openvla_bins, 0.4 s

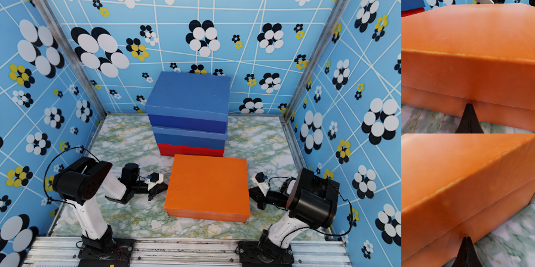R 210 263 861, -80 -3 60, 55 -46 70, 0. L -143 246 872, 96 9 27, 10 78 -62, 0. Camera 873, -1 -64 -77

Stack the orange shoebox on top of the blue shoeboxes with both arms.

129 126 126 127 131 127 0 130 127 123 123 129 130 1
